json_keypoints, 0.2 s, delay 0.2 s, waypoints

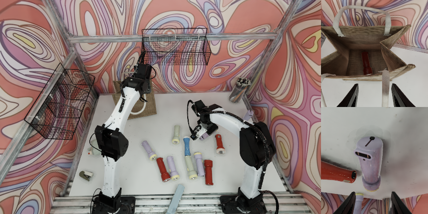R 379 -208 77, 23 -32 -92, 83 55 1, 55. L 536 190 270, 68 18 -71, 23 -97 -2, 52. Camera -94 65 882, 63 1 -78, -1 -100 -2
{"right": {"points": [352.0, -169.7, 187.6, 348.0, -228.6, 76.6, 410.2, -187.3, 77.6]}, "left": {"points": [454.2, 168.7, 355.4, 544.1, 155.2, 269.2, 527.3, 224.9, 270.7]}}

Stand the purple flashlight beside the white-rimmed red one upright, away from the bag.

{"right": {"points": [348.1, -167.7, 140.9, 343.2, -227.9, 30.7, 405.6, -187.2, 30.9]}, "left": {"points": [454.1, 168.5, 355.2, 544.0, 154.8, 268.9, 527.2, 225.0, 270.5]}}
